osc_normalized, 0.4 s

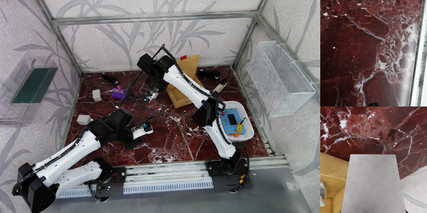R 381 27 207, 41 5 -91, 50 82 27, 44. L 122 112 131, 11 -56 -82, -98 -20 0, 0. Camera -199 32 872, 57 -2 -82, -6 -100 -2

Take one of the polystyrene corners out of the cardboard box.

[-0.062, 0.330, 0.113, 0.608, 0.390, -0.123, 1.00, 0.000, 0.000, 0.000, 0.000, 0.000, 0.000, 1.00]
